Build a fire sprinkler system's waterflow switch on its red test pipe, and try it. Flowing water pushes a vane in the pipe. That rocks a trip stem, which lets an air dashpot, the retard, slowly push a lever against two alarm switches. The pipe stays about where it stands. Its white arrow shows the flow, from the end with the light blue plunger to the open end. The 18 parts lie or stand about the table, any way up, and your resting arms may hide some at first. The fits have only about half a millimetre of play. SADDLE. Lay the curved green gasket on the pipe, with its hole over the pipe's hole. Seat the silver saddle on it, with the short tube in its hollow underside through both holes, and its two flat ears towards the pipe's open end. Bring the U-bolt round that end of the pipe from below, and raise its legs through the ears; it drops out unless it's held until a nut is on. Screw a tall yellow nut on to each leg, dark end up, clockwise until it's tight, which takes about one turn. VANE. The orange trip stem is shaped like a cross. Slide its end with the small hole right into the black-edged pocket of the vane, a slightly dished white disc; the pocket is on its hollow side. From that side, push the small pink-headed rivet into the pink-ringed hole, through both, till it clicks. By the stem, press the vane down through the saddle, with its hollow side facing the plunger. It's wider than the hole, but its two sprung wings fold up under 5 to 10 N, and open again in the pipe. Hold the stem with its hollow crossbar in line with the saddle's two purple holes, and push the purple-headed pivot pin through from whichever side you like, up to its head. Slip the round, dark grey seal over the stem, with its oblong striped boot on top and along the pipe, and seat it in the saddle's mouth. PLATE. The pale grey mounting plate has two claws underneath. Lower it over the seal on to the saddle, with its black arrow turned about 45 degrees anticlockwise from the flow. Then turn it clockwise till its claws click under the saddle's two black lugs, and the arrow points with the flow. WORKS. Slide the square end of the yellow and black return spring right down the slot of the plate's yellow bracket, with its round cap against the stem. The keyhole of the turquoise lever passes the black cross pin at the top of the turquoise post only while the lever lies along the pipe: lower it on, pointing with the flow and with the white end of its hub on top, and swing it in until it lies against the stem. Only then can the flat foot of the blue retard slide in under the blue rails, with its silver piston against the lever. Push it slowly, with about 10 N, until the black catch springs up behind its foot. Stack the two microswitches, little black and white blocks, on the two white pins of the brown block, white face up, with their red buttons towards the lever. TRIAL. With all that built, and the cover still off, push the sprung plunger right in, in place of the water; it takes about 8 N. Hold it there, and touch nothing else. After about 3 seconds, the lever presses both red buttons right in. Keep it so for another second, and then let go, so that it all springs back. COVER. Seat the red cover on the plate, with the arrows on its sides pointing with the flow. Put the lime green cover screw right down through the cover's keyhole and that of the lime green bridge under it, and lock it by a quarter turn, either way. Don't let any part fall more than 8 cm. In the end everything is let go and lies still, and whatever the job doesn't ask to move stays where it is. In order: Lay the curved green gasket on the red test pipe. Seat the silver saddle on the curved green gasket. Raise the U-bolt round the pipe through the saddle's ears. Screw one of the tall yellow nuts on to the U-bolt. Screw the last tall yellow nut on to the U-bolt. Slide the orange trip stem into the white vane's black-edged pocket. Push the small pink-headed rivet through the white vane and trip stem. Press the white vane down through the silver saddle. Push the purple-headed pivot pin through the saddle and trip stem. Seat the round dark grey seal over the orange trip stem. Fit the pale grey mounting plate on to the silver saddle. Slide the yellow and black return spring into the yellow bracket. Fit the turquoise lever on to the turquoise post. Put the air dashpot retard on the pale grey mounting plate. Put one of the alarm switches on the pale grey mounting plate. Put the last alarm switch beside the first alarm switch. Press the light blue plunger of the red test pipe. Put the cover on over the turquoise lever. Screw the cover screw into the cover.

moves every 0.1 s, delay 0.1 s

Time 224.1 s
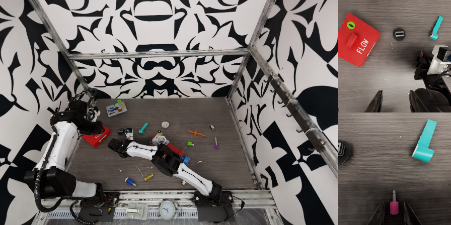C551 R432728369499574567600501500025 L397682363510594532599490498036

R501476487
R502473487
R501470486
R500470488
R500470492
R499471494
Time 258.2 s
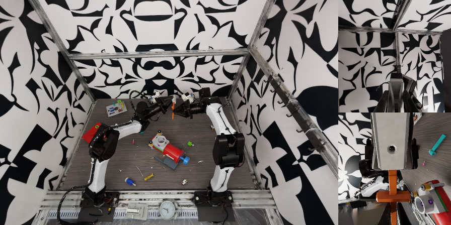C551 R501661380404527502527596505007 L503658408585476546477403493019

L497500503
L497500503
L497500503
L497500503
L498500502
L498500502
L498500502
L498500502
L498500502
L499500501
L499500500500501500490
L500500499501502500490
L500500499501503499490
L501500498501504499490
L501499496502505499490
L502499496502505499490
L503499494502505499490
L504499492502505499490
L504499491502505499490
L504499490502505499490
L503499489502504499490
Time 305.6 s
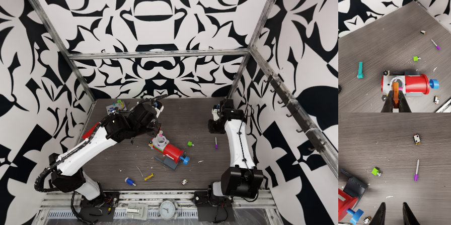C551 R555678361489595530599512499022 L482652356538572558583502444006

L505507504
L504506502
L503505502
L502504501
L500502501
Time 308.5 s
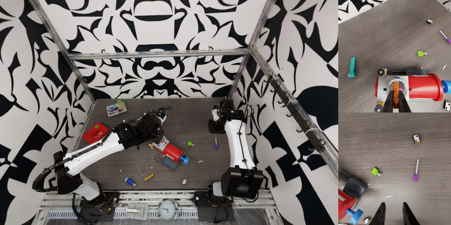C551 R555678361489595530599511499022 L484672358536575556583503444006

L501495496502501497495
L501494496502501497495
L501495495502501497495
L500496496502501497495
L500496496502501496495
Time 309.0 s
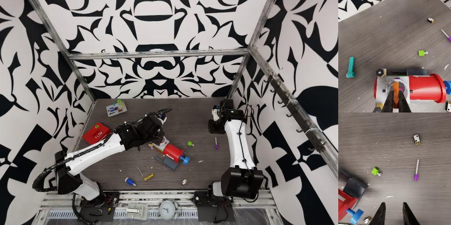C551 R555678361489595530599512499022 L484675358535575556583503444006

L500495496503501496495
L501494495503501496495
L501493495502501496495
L501494496502500497495
L501495496502500497495
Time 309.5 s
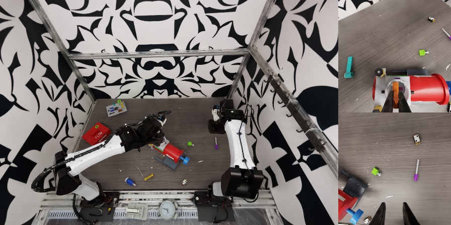C551 R555678361489595530599512499022 L484678358536574556583502444006

L501496496502500497495
L501497496
L502497496
L502498496
L502499497
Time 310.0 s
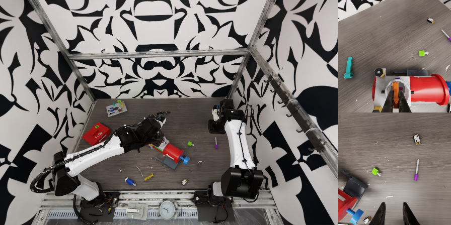C551 R555678361489595530599512499022 L484678357537573557583502444006

L502499496
L502500497
L502501497
L502501497
L502502497
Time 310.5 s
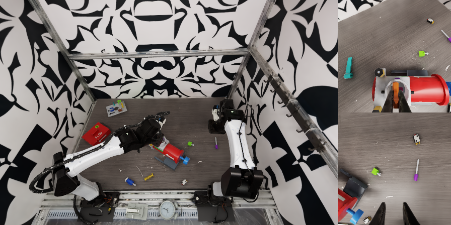C551 R555678361489595530599512499022 L484678357537573558583502444006

L502503497
L502504497
L502504497
L502505497
L502505497
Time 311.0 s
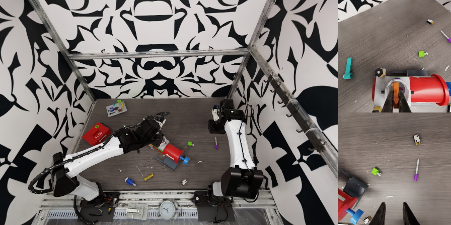C551 R555678361489595530599512499022 L484678357538572558583501444006

L502505497
L502505497
L502505497
L502504497
L502503498
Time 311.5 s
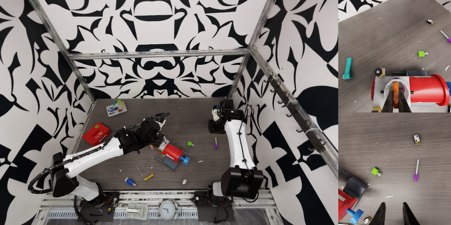C551 R555678361489595530599512499022 L484679357538572558583502444006

L502498499
L501497499
L501496499
L501496499
L501496499
L501496500
L501496500
L501496500
L501496500
L501498500
L501500500
L501502500
L501504500
L501506500
L501508500
L501510500501501500495
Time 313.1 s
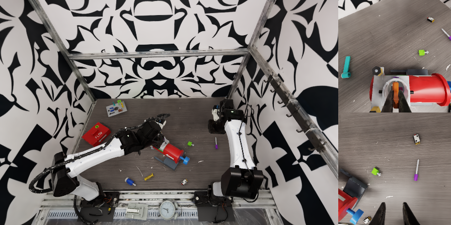C551 R555678361489595530599512499022 L484681356537573558583502444006

L500511501
L500511501
L499511501
L499510501
L498511501
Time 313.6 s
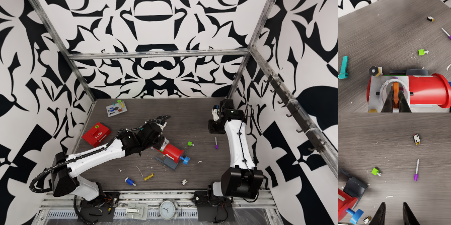C551 R555678361489595530599512499022 L485683356538572558583501444006

L498509501
L498508501
L498506501
L498506501
L497506501
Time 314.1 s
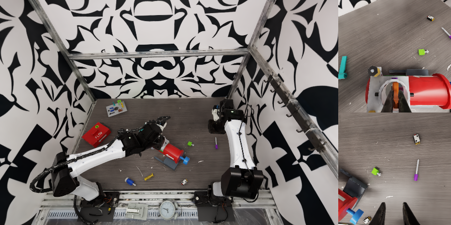C551 R555678361489595530599512499022 L485684356538572558583501444006

L498505501
L498502501
L498500501
L498500501
hold
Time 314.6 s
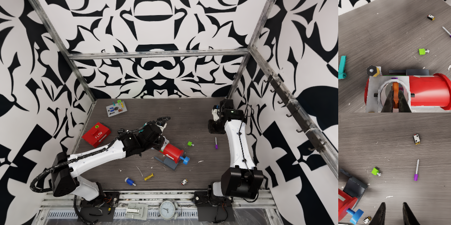C551 R555678361489595530599512499022 L485685356538572558583501444006

hold
L497500501
L496499502
L496499501
L496499501
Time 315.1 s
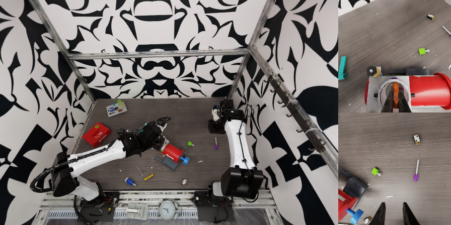C551 R555678361489595530599512499022 L485686356538572558582502443006

L496499501
L496498501
L496498501
L496499501
L497499500
L498499500
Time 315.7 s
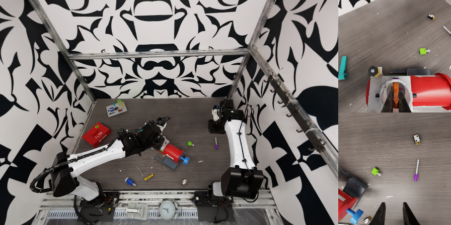C551 R555678361489595530599512499022 L484686357538572558582502443006

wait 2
L501499498
L503498496
L503498497
L503498498
L502498499
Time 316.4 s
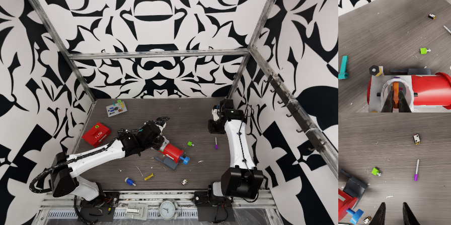C551 R555678361489595530599512499022 L484686357538572558582502443006

L502498499
L502498499
L502498499
L502498499
L502498499
L502498499
L501498500
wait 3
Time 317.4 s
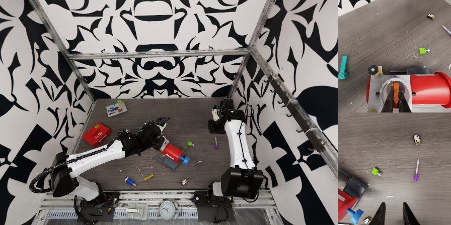C551 R555678361489595530599512499022 L484685356538572558582502443006

hold
R502497500499501499500
R504494499498501497500
R511506497497503495507
R518516496497504492507
R522529494497505491510
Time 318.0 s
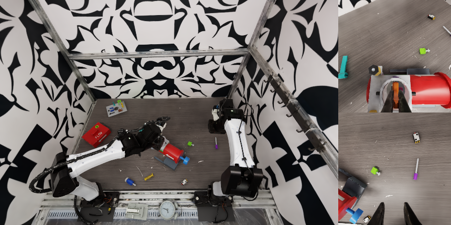C551 R555679361490596528599511499027 L484685356538572558583502444006

R524537494498505490507
R526536497500505490500
R521519502503503491500
R521516505505503491505
R521520505505502491505
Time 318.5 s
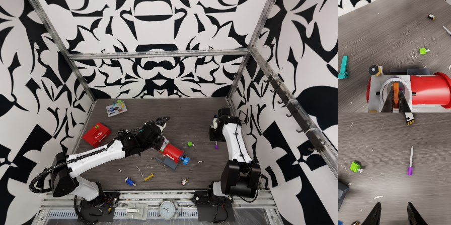C551 R561695357498598519600503493036 L484685356538572558583502444006

R523530501503503491500
R520522501502502492500
R519517505503502492500
R517515507504502492500
R516519504502502493500
